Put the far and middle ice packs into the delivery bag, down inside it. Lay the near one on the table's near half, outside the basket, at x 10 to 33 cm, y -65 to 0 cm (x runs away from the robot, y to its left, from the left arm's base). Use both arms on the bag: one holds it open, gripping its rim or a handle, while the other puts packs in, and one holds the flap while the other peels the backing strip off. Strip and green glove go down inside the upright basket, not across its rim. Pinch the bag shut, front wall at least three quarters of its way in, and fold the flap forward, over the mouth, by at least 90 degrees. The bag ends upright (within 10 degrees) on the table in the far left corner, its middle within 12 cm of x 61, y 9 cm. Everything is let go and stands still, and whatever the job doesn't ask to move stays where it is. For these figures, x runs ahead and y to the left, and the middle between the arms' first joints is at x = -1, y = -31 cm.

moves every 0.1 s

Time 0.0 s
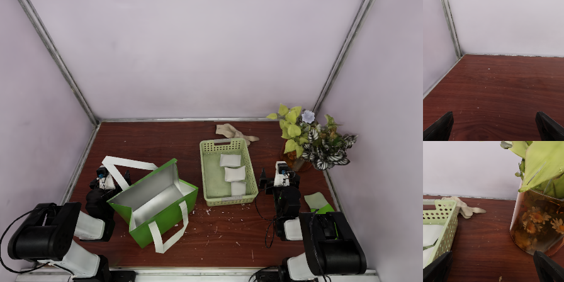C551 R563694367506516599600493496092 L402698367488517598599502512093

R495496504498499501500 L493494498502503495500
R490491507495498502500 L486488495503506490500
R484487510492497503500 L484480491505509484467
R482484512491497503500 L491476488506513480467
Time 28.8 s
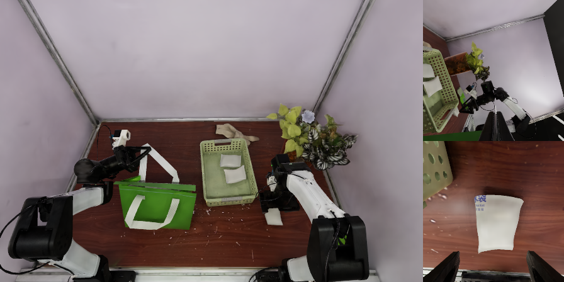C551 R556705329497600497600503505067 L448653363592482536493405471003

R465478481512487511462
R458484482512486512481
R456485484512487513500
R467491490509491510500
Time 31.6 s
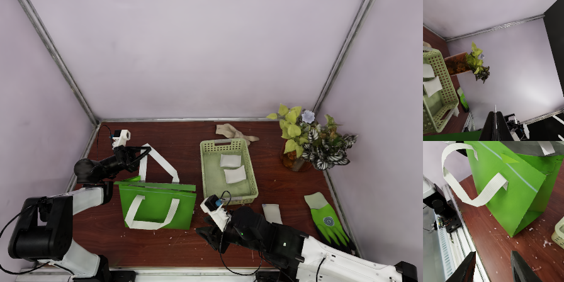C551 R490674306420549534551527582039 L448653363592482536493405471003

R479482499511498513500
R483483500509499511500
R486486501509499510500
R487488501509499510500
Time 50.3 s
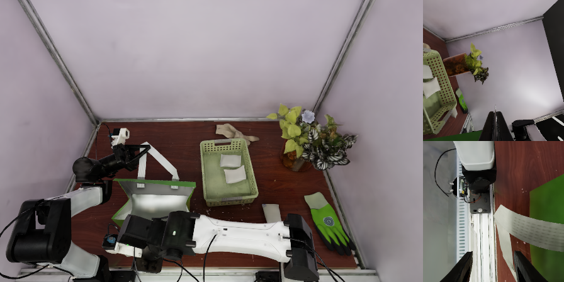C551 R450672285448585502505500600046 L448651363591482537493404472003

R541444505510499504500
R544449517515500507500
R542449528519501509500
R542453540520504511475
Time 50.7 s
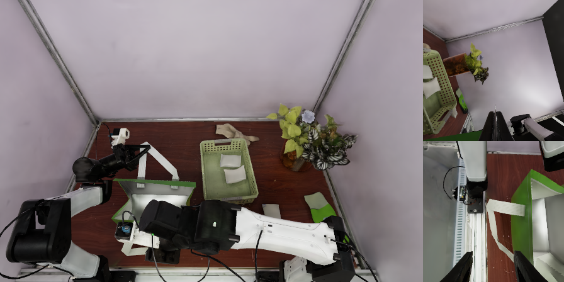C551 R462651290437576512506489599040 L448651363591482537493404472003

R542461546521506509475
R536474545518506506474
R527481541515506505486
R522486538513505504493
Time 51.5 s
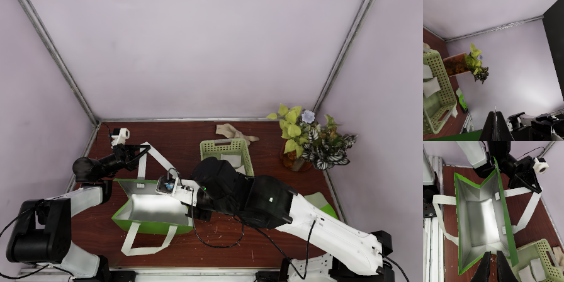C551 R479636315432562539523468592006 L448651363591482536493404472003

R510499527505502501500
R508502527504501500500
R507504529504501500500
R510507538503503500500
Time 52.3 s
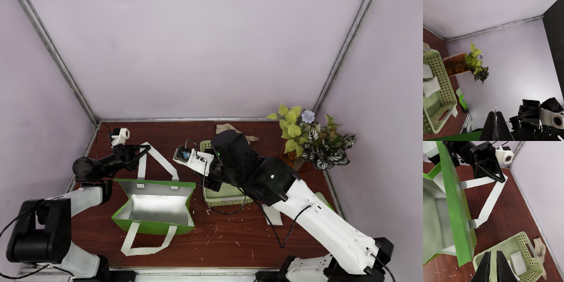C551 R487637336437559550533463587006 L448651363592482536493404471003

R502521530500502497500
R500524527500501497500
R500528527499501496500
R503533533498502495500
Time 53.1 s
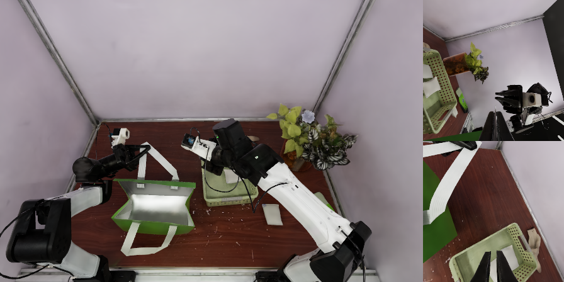C551 R491650355445565553538462584006 L448651363592482536493404471003

R504534523497501494500
R505535521496500493500
R507536521496500493500
R511541526495501492500
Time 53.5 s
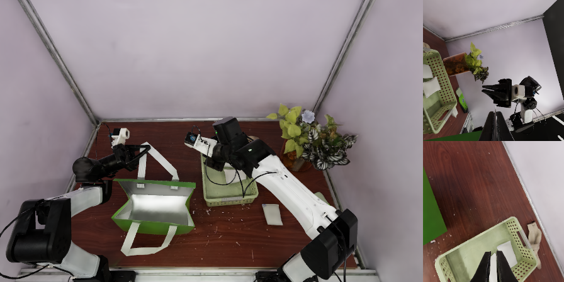C551 R494659363451570553538462585006 L448651363592482536493404471003

R508535520495501493500
R509536517494499492500
R512535517494499492500
R516539521493499490500
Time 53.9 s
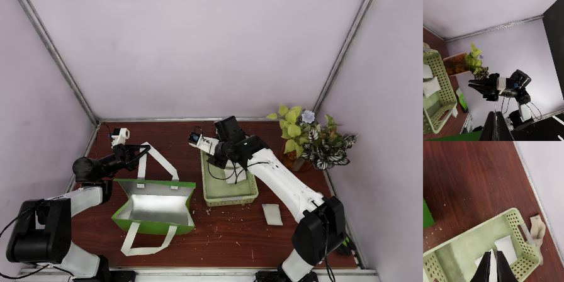C551 R498669370458576550537464586006 L448651363592482536493404471003

R513531515494499492500
R514531512493497491500
R518532510491497491500
R523537514490497489500
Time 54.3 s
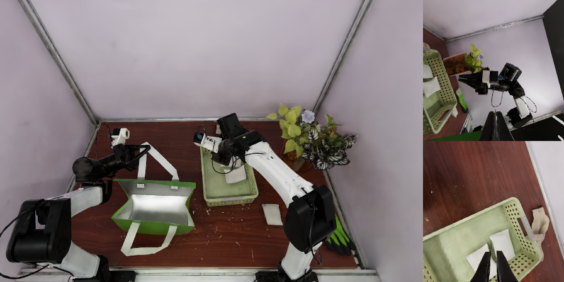C551 R503677376464581546534466588006 L448651363592482536493404471003

R519534508490497491500
R519536504489495490500
R521535503488493490500
R525538506486493489500
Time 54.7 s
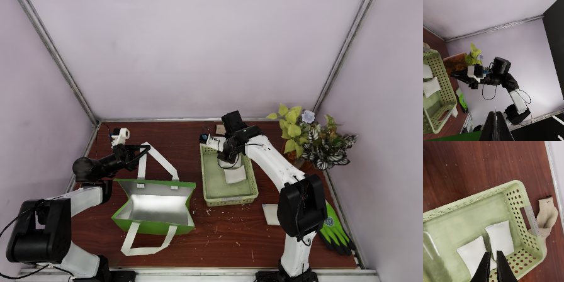C551 R509685381471587539530470591006 L448651363592482536493404471003

R521534502488494491500
R521537497486493490500
R520535494485492490500
R520534496485492490500
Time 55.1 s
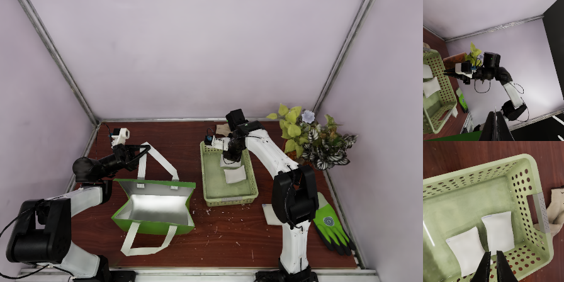C551 R516694385477593529523476594006 L448651363592482536493404471003

R519532494486493491500
R516531489486493492500
R512527488487493493500
R510525489488494493500
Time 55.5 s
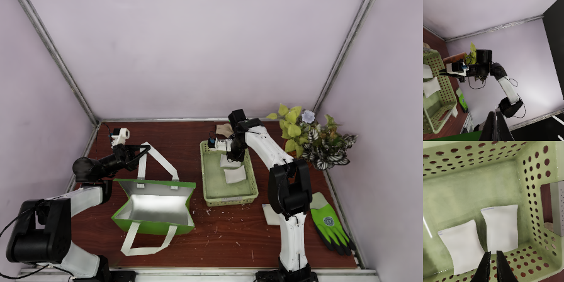C551 R520700386481596521517482597006 L448651363592482536493404471003

R510523489489495494500
R509521488490495494500
R510520489490496494500
R510520490490496494500
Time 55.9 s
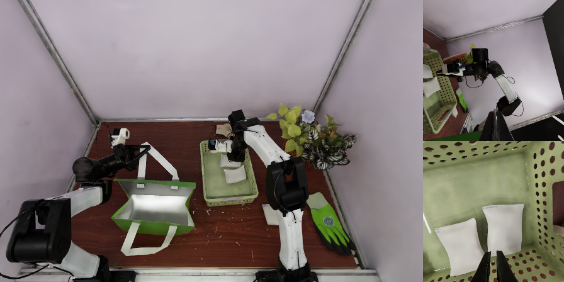C551 R521703386483597516513486598006 L448651363592482536493404471003

R510520490490497494500
R510520488491497494500
R508516488492498495500
R507513488493498496500
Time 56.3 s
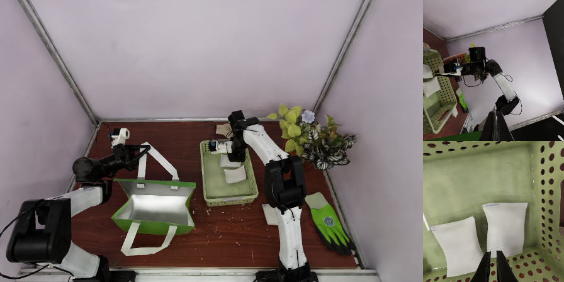C551 R522705386485598514511488599006 L448651363592482536493404471003

R506512488493499496500
R506512489493499497500
R506512489493499497500
R505511490494499497500
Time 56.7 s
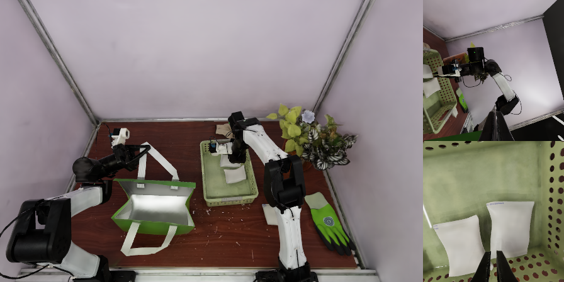C551 R522707385486599510510491599006 L448651363592482536493404471003

R504507493496500498500
R502503496
R501501498
hold
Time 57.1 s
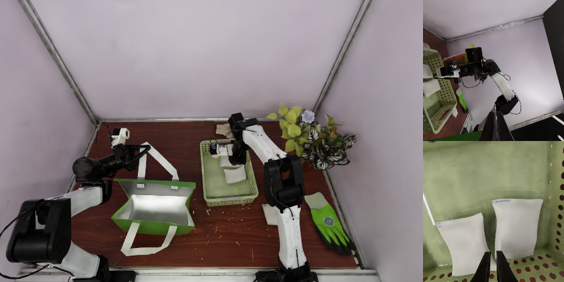C551 R523708384487599508509494599006 L448651363592482536493404471003

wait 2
R502511501
R505522502
R504531502
R502535503
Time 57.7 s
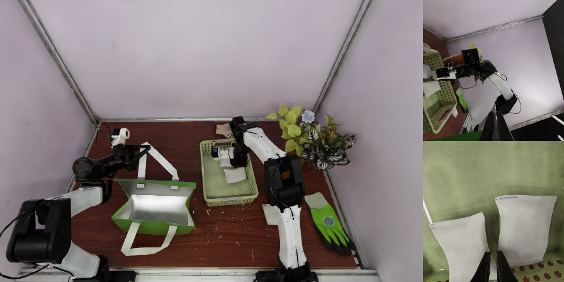C551 R525714383488599506510495599006 L448651363592482536493404471003

R499525505
R497515504502499501505
R497511499500498500511
R497510498499499500510
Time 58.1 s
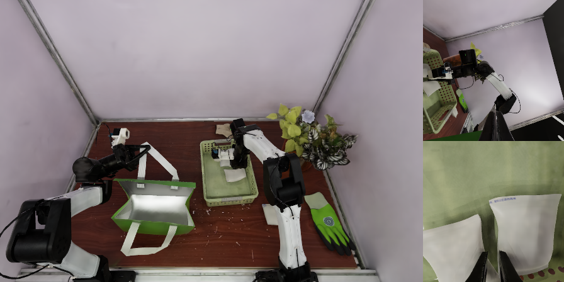C551 R525716385488599509510492599014 L448651363592482536493404471003

R497510495499499500512
R497510492498499501508
R497495492497499501505
R497480491496499501500
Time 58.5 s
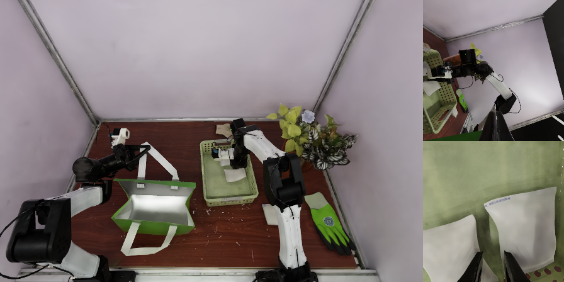C551 R525716386488599510510491599023 L448651363592482536493404471003

R497473498497499501522
R496472506498498501521
R496476514499498501531
R499484516498499501521
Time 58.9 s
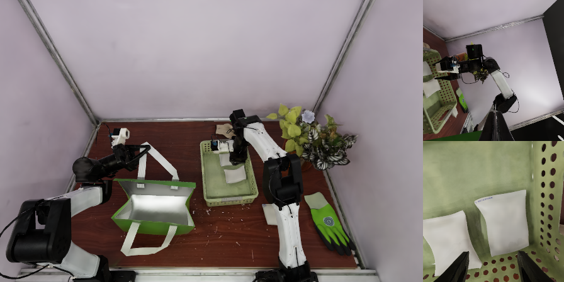C551 R524707390488599512509489599059 L448651363592482536493404471003

R501487514497499501530
R501486513498499501520
R500490506498499501510
R498495498497499501500
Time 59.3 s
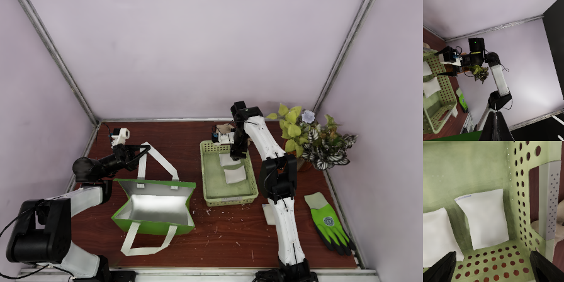C551 R525703396488598513509488599083 L448651363592482536493404471003

R498500493496499500500
R497501495
R497500498
R496499499
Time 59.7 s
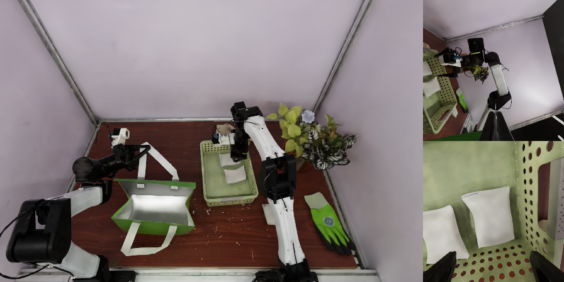C551 R526703394489599509509492599083 L448651363592482536493404471003

R496498500
R496499501
R497500500
R498500500
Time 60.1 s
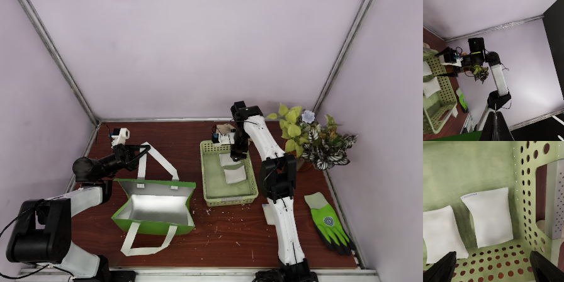C551 R525703395488599510509491599083 L448651363592482536493404471003

hold
hold
hold
hold
R495507500499494496500
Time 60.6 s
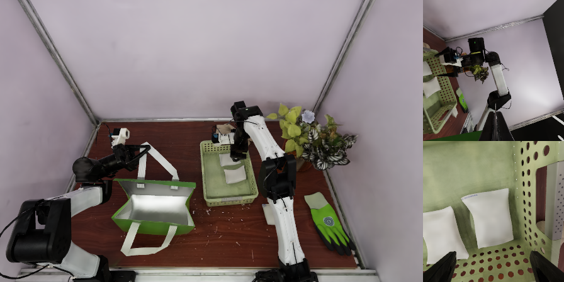C551 R525703395488599510508491599083 L448651363592482536493404471003

R491513500498487492500
R490522500498485490500
R490529496497485489500
R496529495498490491500
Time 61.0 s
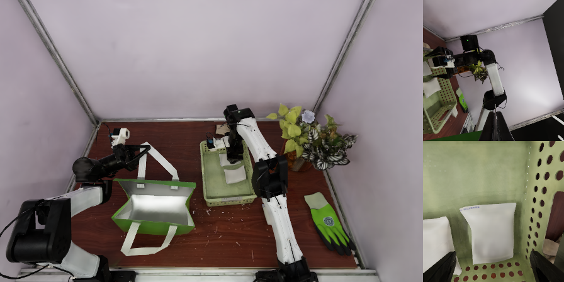C551 R521709395492600506495494600083 L448651363592482536493404471003

R501526499499495494500
R504524502501498496500
R504516506503499497500
R503513506503500498500
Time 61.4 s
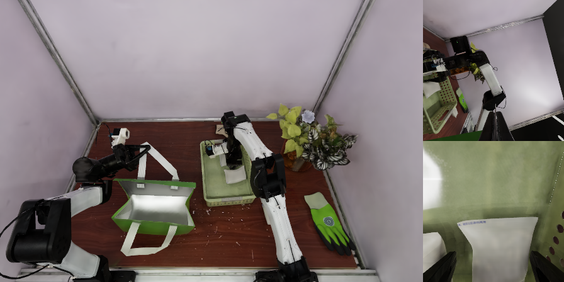C551 R521718394495600503491497600083 L448651363592482536493404471003

R502507506504500498500
R503507505503500498500
R503506504503500498500
R503506503502500498500
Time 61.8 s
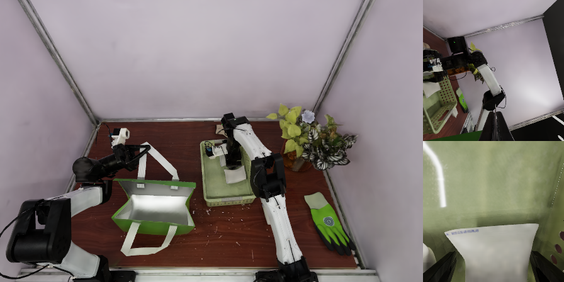C551 R521721395495600504491495600083 L448651363592482536493404471003

R503507502502500498500
R504505501
R504503500
R503500500
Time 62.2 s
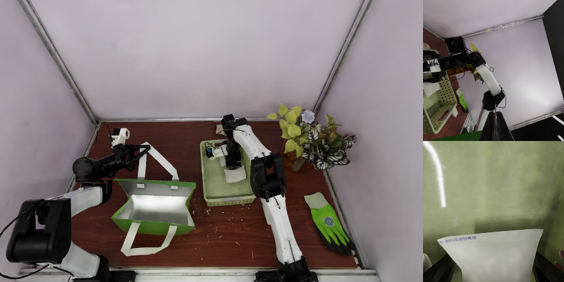C551 R521722395495600504491495599083 L448651363592482536493404471003

R503500501
R503500501
R504500500
R503500500
R503500500
